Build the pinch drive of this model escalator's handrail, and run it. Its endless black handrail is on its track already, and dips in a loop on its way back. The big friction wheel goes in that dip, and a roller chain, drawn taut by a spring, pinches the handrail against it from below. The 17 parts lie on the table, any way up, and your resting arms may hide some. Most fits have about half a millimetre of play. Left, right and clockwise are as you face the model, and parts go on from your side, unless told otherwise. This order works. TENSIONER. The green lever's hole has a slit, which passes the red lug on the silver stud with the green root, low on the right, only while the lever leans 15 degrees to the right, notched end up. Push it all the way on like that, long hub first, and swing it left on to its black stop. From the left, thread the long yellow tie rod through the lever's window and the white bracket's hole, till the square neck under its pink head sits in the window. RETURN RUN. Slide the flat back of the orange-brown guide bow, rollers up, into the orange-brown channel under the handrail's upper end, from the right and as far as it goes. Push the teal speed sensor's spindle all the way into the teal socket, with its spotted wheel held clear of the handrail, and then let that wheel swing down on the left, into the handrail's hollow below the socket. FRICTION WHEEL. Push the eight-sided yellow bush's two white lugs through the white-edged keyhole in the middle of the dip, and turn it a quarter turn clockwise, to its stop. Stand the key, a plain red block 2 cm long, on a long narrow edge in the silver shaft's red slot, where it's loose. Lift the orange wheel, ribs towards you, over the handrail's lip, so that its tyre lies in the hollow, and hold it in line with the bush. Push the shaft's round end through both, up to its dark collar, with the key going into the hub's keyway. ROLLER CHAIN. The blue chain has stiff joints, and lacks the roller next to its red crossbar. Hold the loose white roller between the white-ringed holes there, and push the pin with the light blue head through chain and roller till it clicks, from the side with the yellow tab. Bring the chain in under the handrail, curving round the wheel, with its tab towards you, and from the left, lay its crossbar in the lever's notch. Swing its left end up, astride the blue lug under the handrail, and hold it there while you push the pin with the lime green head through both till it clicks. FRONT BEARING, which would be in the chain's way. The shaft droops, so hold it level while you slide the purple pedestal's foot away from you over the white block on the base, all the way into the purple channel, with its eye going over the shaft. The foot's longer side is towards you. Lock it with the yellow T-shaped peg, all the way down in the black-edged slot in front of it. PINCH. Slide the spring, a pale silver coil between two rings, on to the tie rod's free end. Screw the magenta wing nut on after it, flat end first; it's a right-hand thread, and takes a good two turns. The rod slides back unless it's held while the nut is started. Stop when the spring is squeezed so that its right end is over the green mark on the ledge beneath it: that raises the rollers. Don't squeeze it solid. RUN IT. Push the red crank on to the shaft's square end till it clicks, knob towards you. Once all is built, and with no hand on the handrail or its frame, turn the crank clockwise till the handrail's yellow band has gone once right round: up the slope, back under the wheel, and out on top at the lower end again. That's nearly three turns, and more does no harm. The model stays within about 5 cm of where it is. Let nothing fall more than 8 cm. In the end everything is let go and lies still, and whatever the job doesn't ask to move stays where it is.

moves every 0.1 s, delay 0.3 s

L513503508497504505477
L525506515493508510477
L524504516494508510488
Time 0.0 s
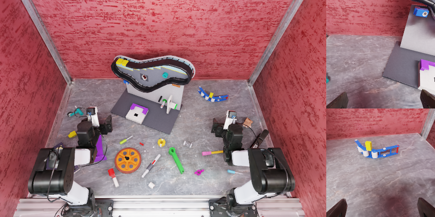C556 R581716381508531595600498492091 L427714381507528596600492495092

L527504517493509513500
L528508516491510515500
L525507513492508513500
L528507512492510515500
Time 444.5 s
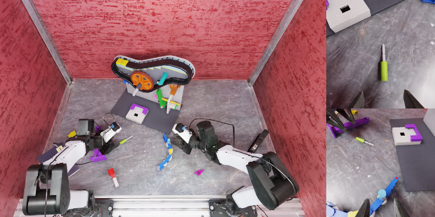C556 R515715353419546537541497591030 L446727353552574542562501422051

L502507497
L502506497
L501503498
hold
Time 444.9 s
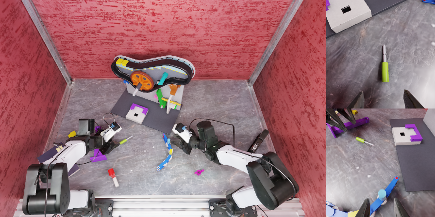C556 R515715353419546537541497591030 L446728353552574542563501422051

hold
hold
L501502501
L503505502
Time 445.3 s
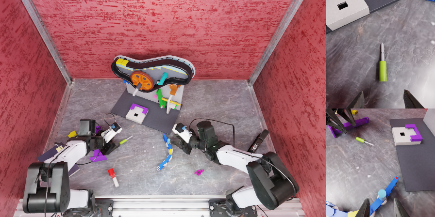C556 R515715353419546537541497591030 L447729353552575541563500422051

L505508504
L506509506500501500500
L508510508
L509511511502501500500
L509510511
L507509511
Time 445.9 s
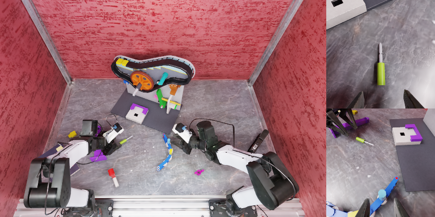C556 R515715353419546537541497591030 L449732353552576539562498422051

L506507510
L504503509
L503503507
L503503507
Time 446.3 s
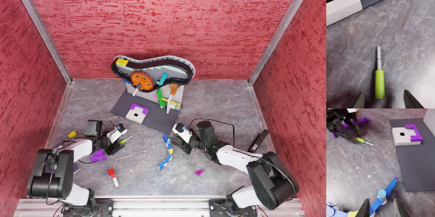C556 R515715353419546537541497591030 L451736355552576539561498421051

L504505506
L504506506
L504505506
L502503505
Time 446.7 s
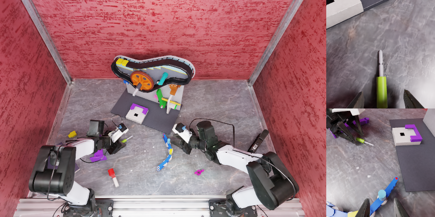C556 R515715353419546537541497591030 L453737357552575540561499421051

L501500504
L500499503
hold
L500500501501500500460
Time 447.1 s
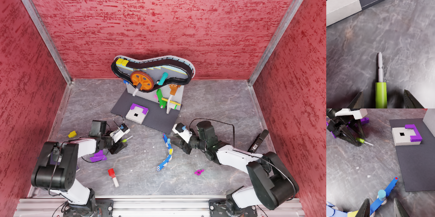C556 R515715353419546537541497591030 L454739358552576540561499421051

L500500501500500500460
L500500501500500500468
L500500501500500500487
L500500501500500500489
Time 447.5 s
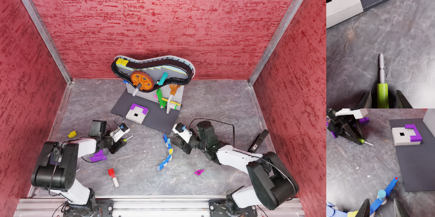C556 R515715353419546537541497591030 L454739358552575540562500421023

L500500500500500500489
L500500500500500500489
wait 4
R496499501493502499521 L500488502
R492499502485505498521 L500476503
R490499503479508496511 L500464503
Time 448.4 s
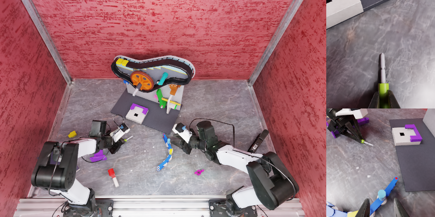C556 R515715353419546537541497591030 L454739358552575541562500421012

R491503498474509495500 L500455504
R495509492471511493500 L500458500
R499512489469512492500 L500466495
R500513487469512491500 L500474492
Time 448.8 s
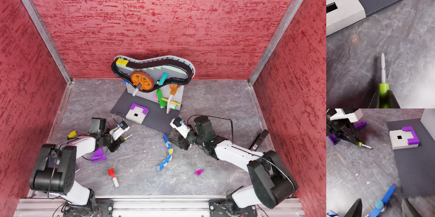C556 R512711356421549537544504589051 L454734360552575540562500421012

R502513486469513491500 L500477492
R503513485469514490500 L500482495
R504513484470514489500 L500486497
R505514483471514488500 L500489499
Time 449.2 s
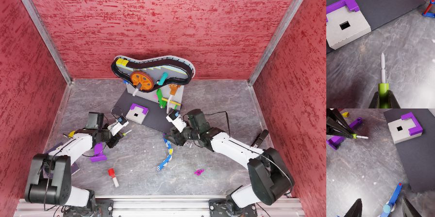C556 R509709357427560532554522582051 L454724360552575541562500421012

R506515483472514488500 L501489500
R508516482472515487500 L501488502
R508515482472515486500 L501488503503501499490
R509514482473516485500 L501489503503501499490
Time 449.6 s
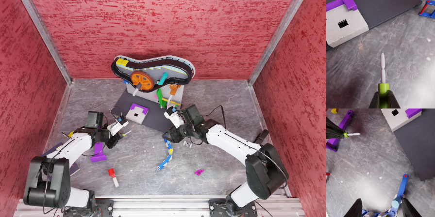C556 R507709357435572525565535567051 L454723358552576539562498421012

R510514481474516485500 L501493502
R512515479475516484500 L500497500
R513515479475516483500
R513515479476516483500
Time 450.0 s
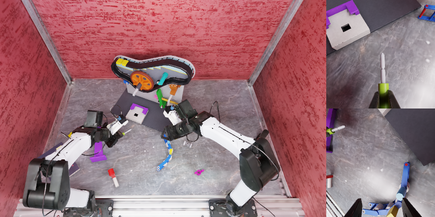C556 R507710356446583516577540549051 L454721359552575540562500421012

R513514479477516482500
R515513478477516481500
R516512478478516480500
R517511477478516479500
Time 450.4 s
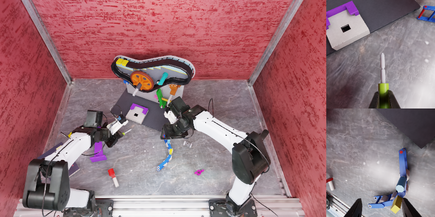C556 R507713355458591507588538530051 L454721358552575540561499421012

R519509476479516478500
R520508474480516478500
R520506474480516477500
R521505474482514478500
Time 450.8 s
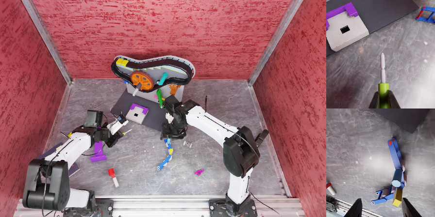C556 R508715353471596498595529511051 L454720358553575540561499421012

R520504476484512479500
R519503477487509483500
R517502480490505487500
R515502483492503491500
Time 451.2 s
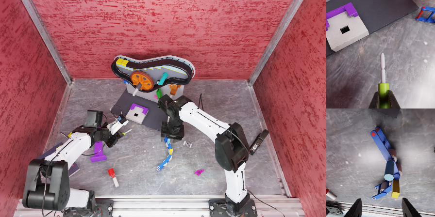C556 R509716351485598488599515494051 L454720358553575540561499421012

R513502485493501492500
R511502486493501493500
R511502486493501493500
R509502488494500494500
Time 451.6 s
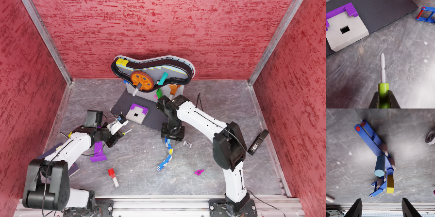C556 R511716349490598484599508488051 L454720358553575540561499421012

R507501491496500496500
R504500494498500498500
R502500497
hold
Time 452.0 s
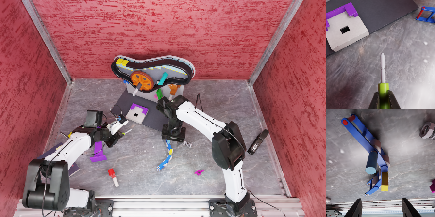C556 R513717347495598480599503487051 L454720358553575540561499421012

hold
hold
R500503499
R500506498
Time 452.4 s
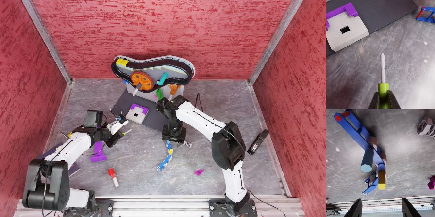C556 R514717346496598479599501487051 L454720358553575540561499421012

R500509498
R498511499
R497514500
R496517500503500503500
R495517500503500503500
R494514502503500503500
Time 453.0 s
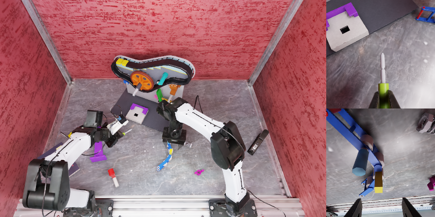C556 R515720345498597477599499487051 L454720358553575540561499421012

R492509504504500504500
R493506504503500504500
R495507503503501503500
R496506502502501503500
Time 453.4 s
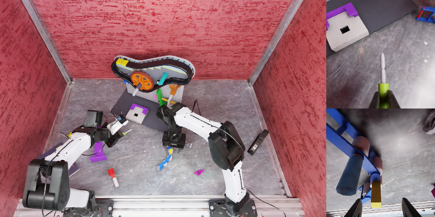C556 R515726343499597477599499488051 L454720358553575540561499421012

R496508501502500503500
R495507501502500503500
R495506501502500503500
R495503502502500503500
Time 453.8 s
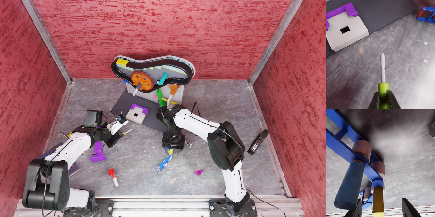C556 R514728343498597478599499487051 L454720358553575540561499421012

R496501502502500503500
R496500502
R496500502
R496499502
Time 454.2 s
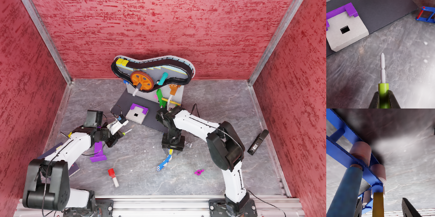C556 R514730343498598478599500487051 L454720358553575540561499421012

R497499502
R497499501
R498498501
R498497501
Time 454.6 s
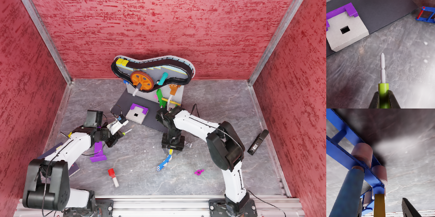C556 R514730343497598479599500488051 L454720358553575540561499421012

R499497501
R499497500
R499497500
R500498500
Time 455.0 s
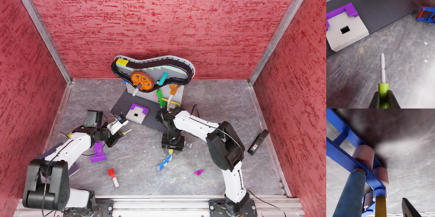C556 R514731343496598479599501488051 L454720358553575540561499421012

hold
hold
R500500499499500500460
R500500500499500500460
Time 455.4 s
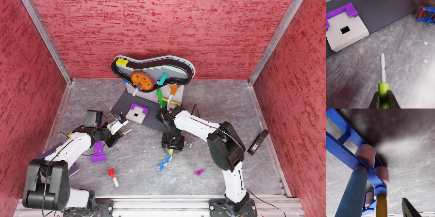C556 R513730343496598480599502488051 L454720358553575540561499421012

R500500500499500500468
R501500500500500499488
R501500500500500499489
R501500500500500499490
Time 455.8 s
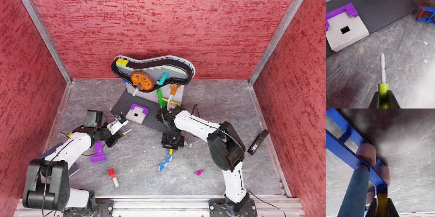C556 R513730343495598480599502487012 L454720358553575540561499421012

R501500500500500499490
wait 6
R499485501 L498495508496496495490
R499470503 L495489517491493489490
R498471503 L495490516491494489490
R498466503502501500490 L496494512488494487490
R500463501503501498490 L499498505485495486490
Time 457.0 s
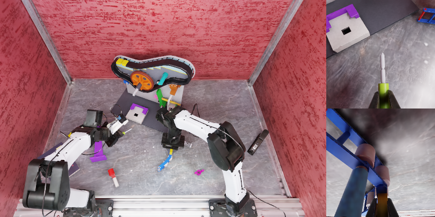C556 R513728343496598479599502487012 L454719360553574541562499421012

R499459502505501498490 L498497506484495485490
R489467511512502498490 L495494511483493482490
R481479518518503497490 L494491512482492480490
R474489525523505496490 L492489514481491477490
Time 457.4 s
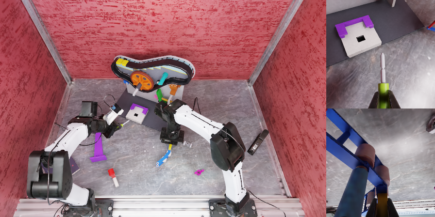C556 R511718345495598481599502487012 L451714368558571540567487426012

R469494532526507497490 L492488515480491476490
R466499540528510499490 L491488515480492475490
R466504546528513500490 L491489515480492474490
R467508548528515501490 L490489514480492474490
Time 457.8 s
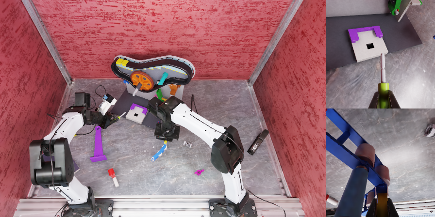C556 R505710348497600497599502486012 L447709376566564539569468435012

R466507549528516502490 L490489514480491473490
R466505549529516504490 L489488516480491473490
R466502549529517506490 L489489517480492472490
R467501548529518507490 L488490518480492472490
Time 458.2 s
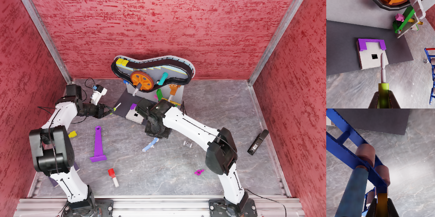C556 R496709356499598521597506478012 L441704385574554539566446448012

R468499547529519509490 L487491518480493471490
R469499545529519510490 L487492517480493471490
R470498543528519510490 L485491517481494471490
R471496542528519512490 L487493514482495473490
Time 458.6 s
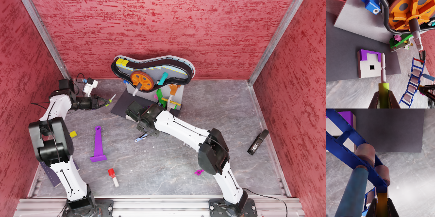C556 R488711364501592539594513468012 L436699393581543540558429460012

R471495540528519513490 L487494512483496475490
R474494536528519514490 L490497508485497478490
R474492535528520515490 L491499506486498481490
R474491531528519516490 L495502502489499485490
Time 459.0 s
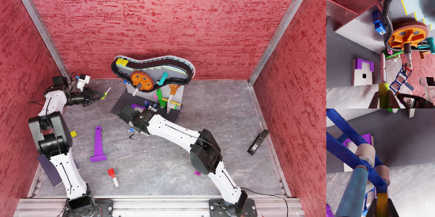C556 R481712372502582558587527458012 L430696401586530542543413475012

R475490529528519517490 L498503500492500489490
R476490525528519518490 L500505497493501492490
R477489523528519519490 L500506498495501494490
R478489520527518520490 L500507498495501494490
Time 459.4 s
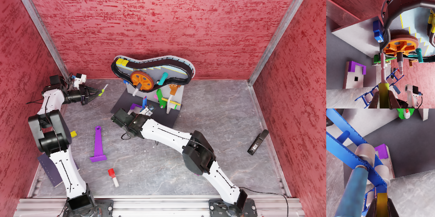C556 R473713379505567574574547453012 L426693404588520543529406485012

R479489517526518520490 L500508497496501495490
R479489514526517521490 L500508497496500496490
R479489511526517522490 L500505498498500497490
R481492506525516523490 L500502498
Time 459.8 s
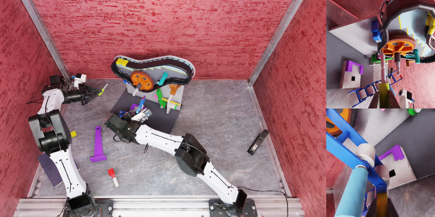C556 R467713382508552585559566454012 L427693404589518542526404487012

R482493504524515524490
R486494503521514522490
R489494503520513521490
R498498515517512518490
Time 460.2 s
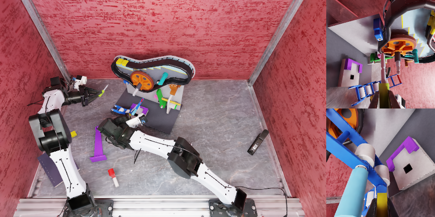C556 R460713382510537592541583462012 L426694404589517542523403489012

R507503525514511515490
R513508535511509511490
R517509539508507508490
R519508539507506505490
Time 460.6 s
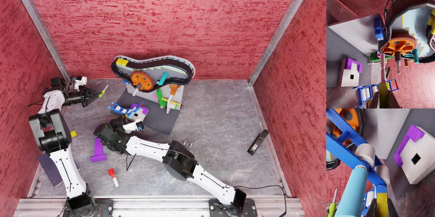C556 R456715382512526596524593471012 L427695404589516542523403489012

R513506529505504503490
R507509521504501502490
R504512517503500501490
R501513515503499501490
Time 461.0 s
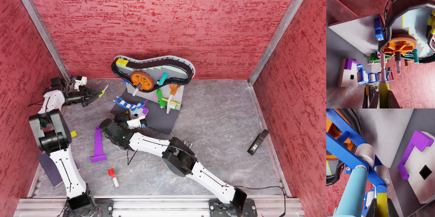C556 R461716392517522596516596475012 L426695404589516542523403489012

R503514515
R503512513
R505510514
R505509513
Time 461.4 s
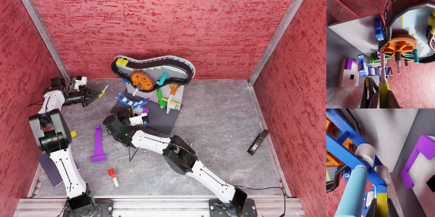C556 R462717396517521596515596476012 L426695404589516542523403489012

R504509513
R504510513
R504509512
R503507510
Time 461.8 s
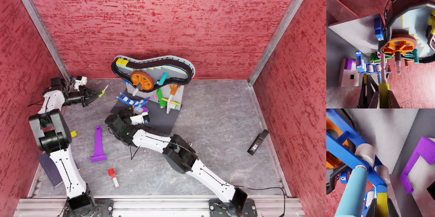C556 R463719399517521596516596476012 L426695404589516542523403489012

R501504508503501502490
R500504506503501502490
R500504506503501502490
R501503505
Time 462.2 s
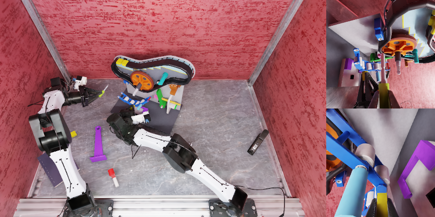C556 R464720400517521596516596476012 L426695404589516542523403489012

R502500504
R501496503
R500495502
R500497500
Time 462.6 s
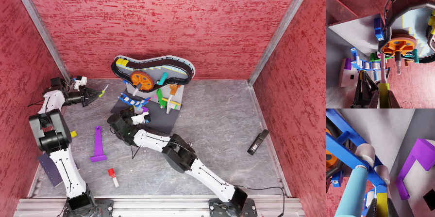C556 R463722401517521596516596477012 L426695404589516542523403489012

hold
R501501499
R501501499
R501502499
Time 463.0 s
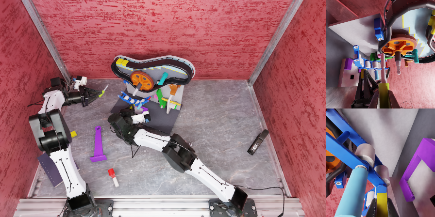C556 R463721402517519597514597479012 L426695404589516542523403489012

R501502499
R501502499
R501502499
R500502499
R500502499
hold
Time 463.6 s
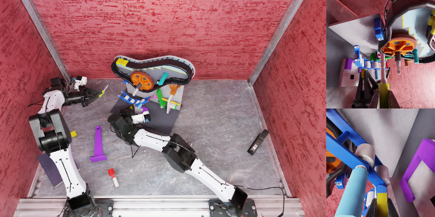C556 R464721402517519597514597479012 L426695404589516542523403489012

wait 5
R501501501
R502501502
R503501504
R503501504
R503501506
R504501508
R504501510
R503500511
R501499509
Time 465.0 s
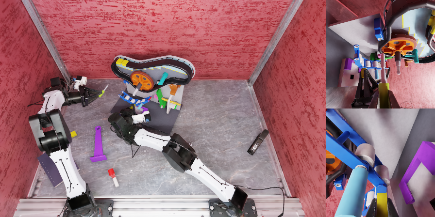C556 R464721403518519597514597478012 L426695404589516542523403489012

R499497509
R498495509
R497494511500497501490
R498494512500497501490
